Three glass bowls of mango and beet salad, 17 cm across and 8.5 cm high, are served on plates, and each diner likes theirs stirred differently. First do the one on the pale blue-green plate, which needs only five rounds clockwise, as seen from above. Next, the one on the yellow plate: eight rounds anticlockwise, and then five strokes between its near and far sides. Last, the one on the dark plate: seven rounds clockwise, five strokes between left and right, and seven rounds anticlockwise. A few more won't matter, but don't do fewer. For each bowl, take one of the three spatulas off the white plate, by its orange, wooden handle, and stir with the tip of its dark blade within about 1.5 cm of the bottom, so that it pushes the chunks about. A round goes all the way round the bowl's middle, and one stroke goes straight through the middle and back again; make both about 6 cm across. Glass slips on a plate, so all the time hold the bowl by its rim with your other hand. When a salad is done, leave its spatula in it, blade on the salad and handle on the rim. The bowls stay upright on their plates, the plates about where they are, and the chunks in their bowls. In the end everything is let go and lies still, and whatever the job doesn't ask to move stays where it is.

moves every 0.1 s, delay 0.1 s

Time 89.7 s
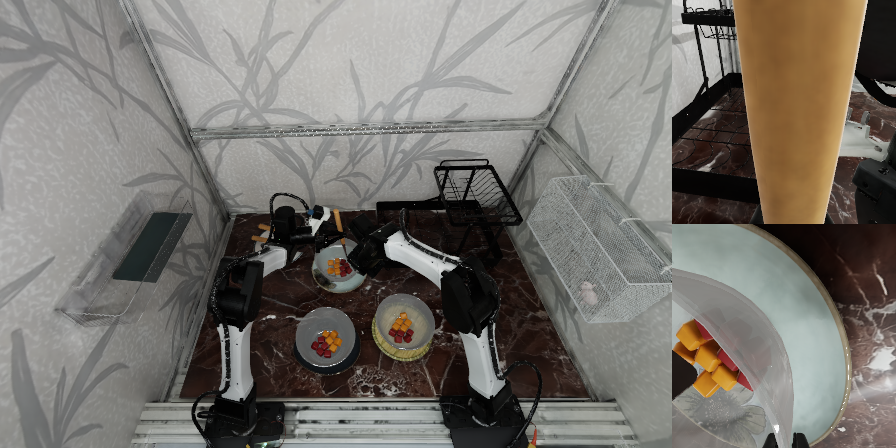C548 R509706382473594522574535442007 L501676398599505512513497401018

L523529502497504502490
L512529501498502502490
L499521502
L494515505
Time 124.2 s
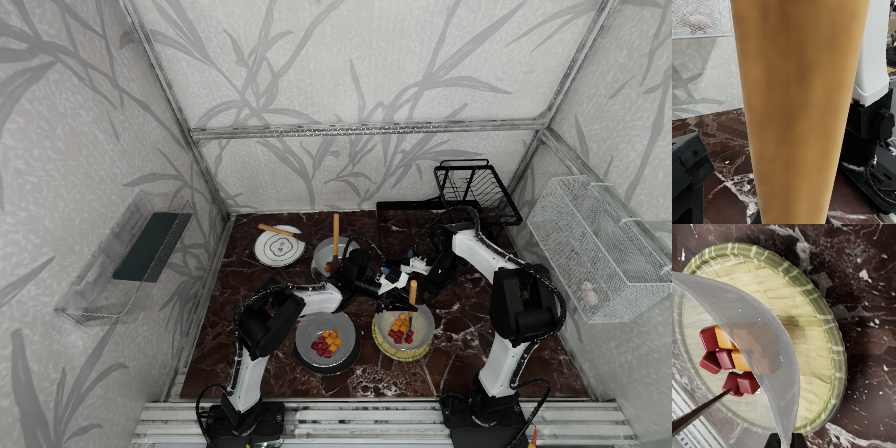C548 R555703350463588471566547559005 L547679336590505457457498410017

R502503500 L526515497500505499490
R502503500 L514530499499502502490
R502503500 L501538503497500505490
R502503500 L498535505496499505490
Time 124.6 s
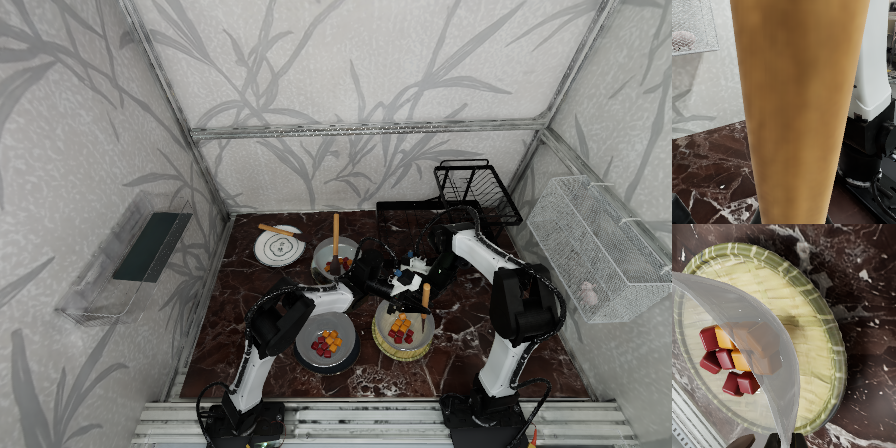C548 R555703350463588471566547559005 L554679333588504452452502412017

R502503500 L495531506499498503490
R502503500 L491530508502498502490
R502503500 L484529511507496500490
R502503500 L477526515511495498490
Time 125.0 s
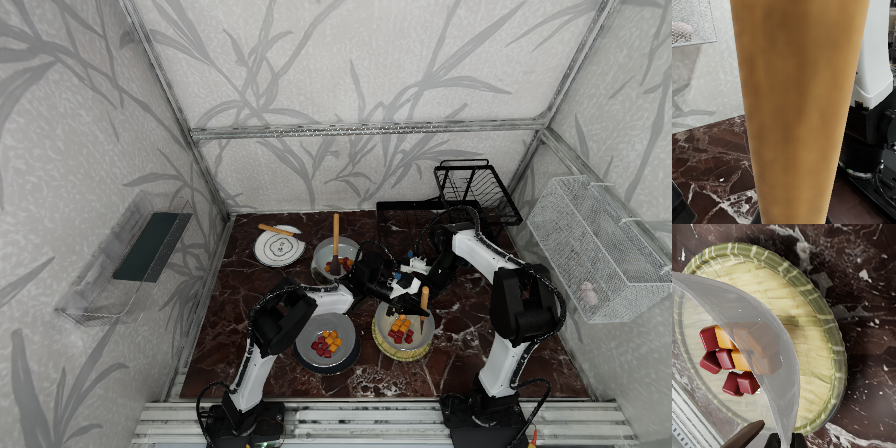C548 R555703350463588471566547559005 L553682333588505453453506412017

R502503500 L468523516511493498490
R502503500 L462515515511492498490
R502503500 L461505510504492500490
R502503500 L463500506497492503490
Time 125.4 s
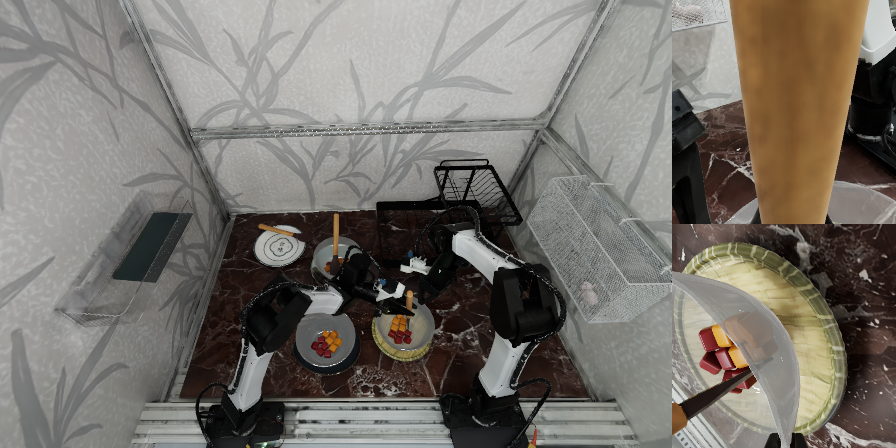C548 R555703350463588471566547559005 L543688337591508460459514410017

R502503500 L472502499485494507490
R502503500 L479506495477495511490
R502503500 L493509491471498513490
R502503500 L503510489469500513490
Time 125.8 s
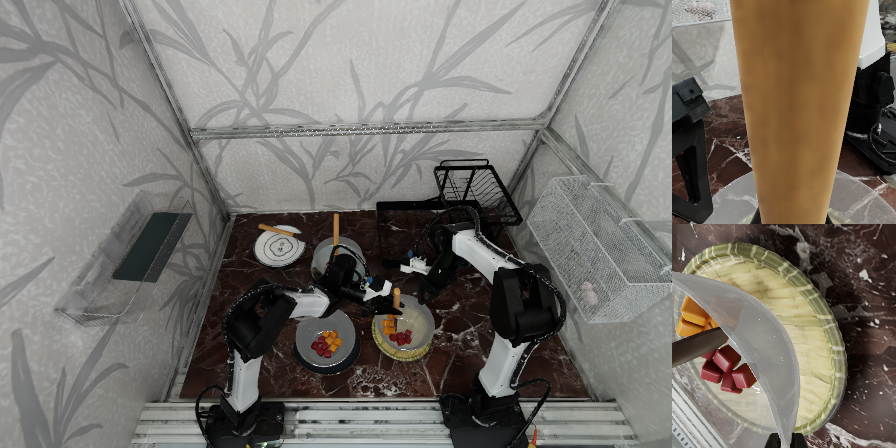C548 R555703350463588471566547559005 L537686336592508463463500407017

R502503500 L517510487474503511490
R502502500 L528510485478506510490
R503502502 L536513487489508505490
R503502502 L535518494497508501490
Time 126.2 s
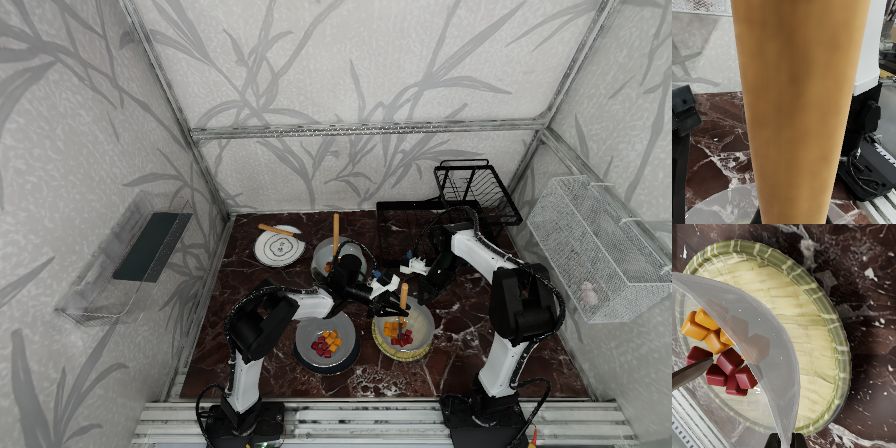C548 R554703349463588470565547559005 L544683332590507457458485410017

R503502502 L524519505508504496490
R502502502 L514518512517502492490
R502502502 L499515516522499490490
R502502501 L489515518524497490490
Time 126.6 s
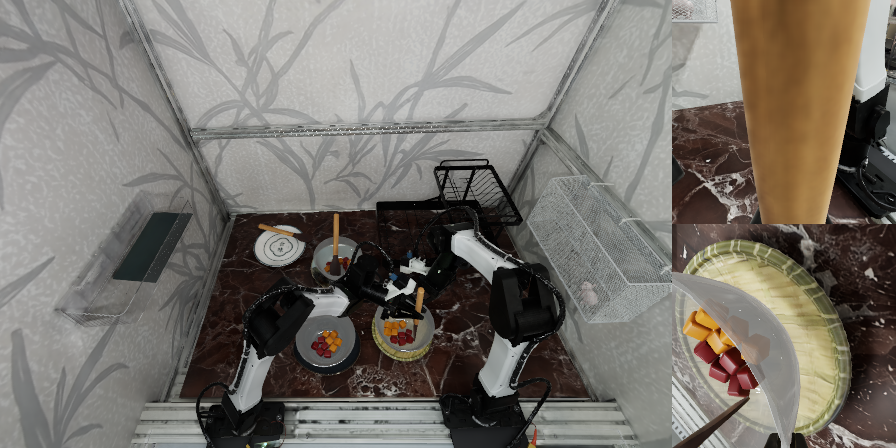C548 R554703349463588470565547559005 L550684332588506454454496411017

R502502501 L476517519518495494490
R501502501 L466517518513493497490
R501502501 L461514511502492502490
R501502501 L462505505494492504490
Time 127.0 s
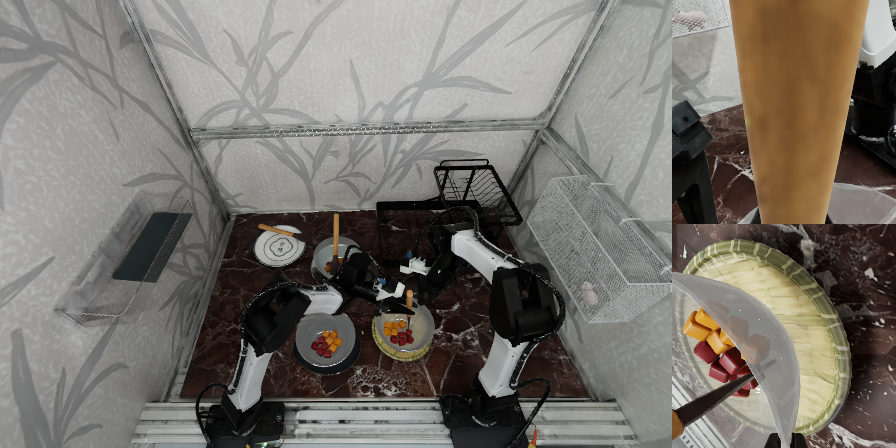C548 R554703349463588470565547559005 L543688338591508460460514410017

R501502501 L472501498484494507490
R501502501 L480503494477495510490
R501502501 L494506491472498512490
R501502501 L504508488470501513490
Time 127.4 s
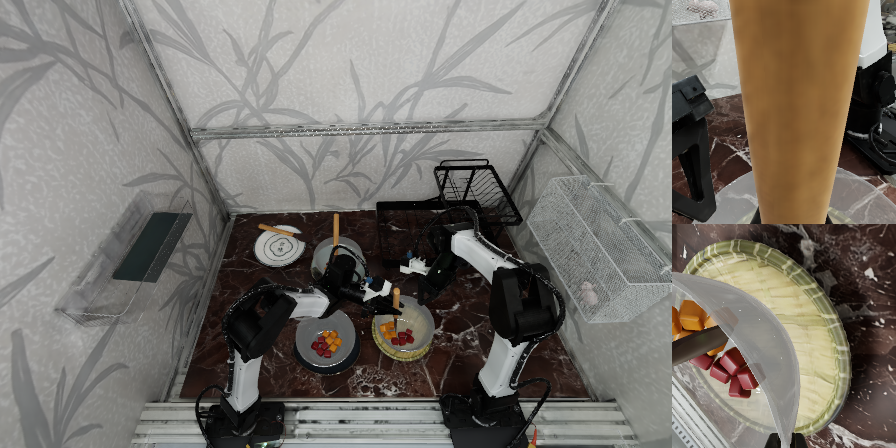C548 R554703349463588470565547559005 L537686336593508463463503407017

R501502501 L518509487474504511490
R501502501 L529509486479506509490
R501502501 L535510491491507503490
R501502501 L535514498500507500490
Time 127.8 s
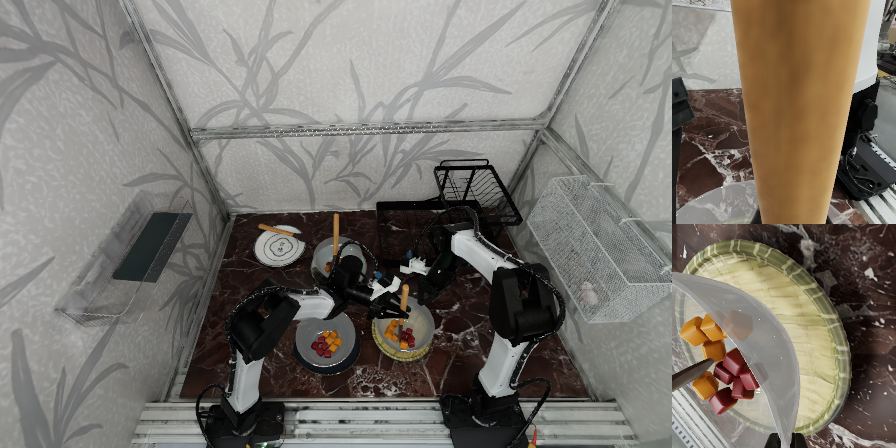C548 R554703349463588470565547559005 L544684332590507457459483411017

R501502501 L524516507510504495490
R501502501 L515516512518502491490
R501502501 L499516515522499490490
R501502501 L489518518524497490490
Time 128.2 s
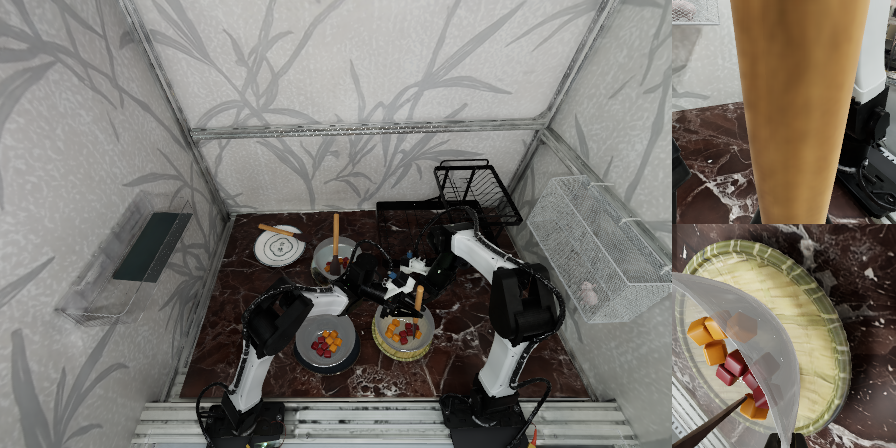C548 R554703349463588470565547559005 L550683333588505453453498412017

R501502501 L478520518520494493490
L470520521516490496490
L466519518505487501490
L464516516495487506490
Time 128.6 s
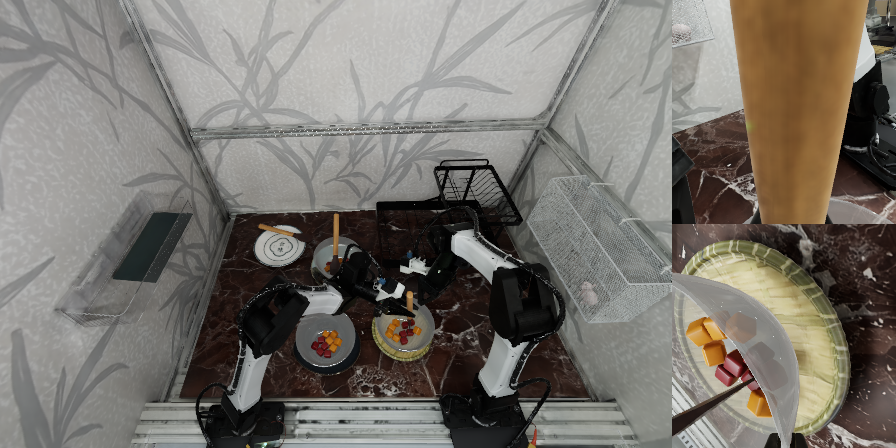C548 R554703350464588470565547559005 L543685335590506456456515412017

L472514507484489510490
L480513499476492513490
L496512493471496515490
L506513490469499515490
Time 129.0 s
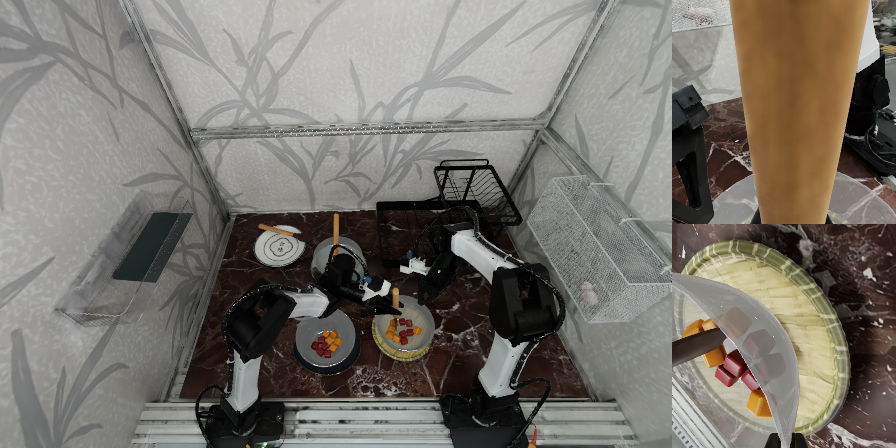C548 R554703350464588470565547559005 L536685336592507462462502408017

L520514489473502513490
L530514488478505511490
L536515495490505505490
L535516501500505500490
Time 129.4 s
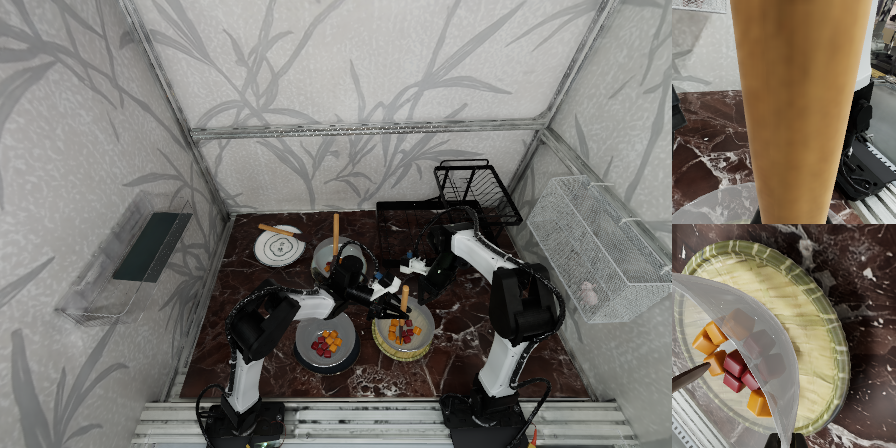C548 R554703350464588470565547559005 L544684331589507455457484411017

L524517509510502495490
L515517515518500492490
L500516517522498490490
L490516519524496490490
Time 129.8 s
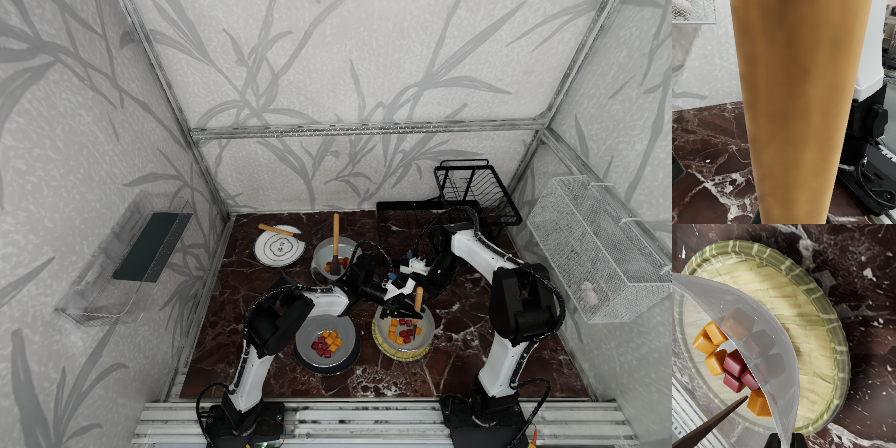C548 R554703350464588470565547559005 L550684332588506453453496412017

L478517520519493493490
L469516524516489495490
L465514522506486500490
L464513514495487506490
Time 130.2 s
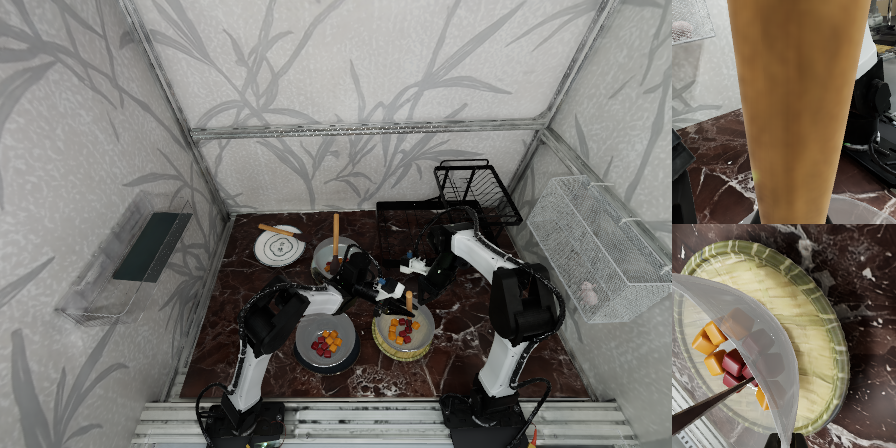C548 R554703350464588470566547559005 L542685336590506456456515411017

L473513505484490510490
L481513499476492513490
L495514496471495515490
L506513491469498515490
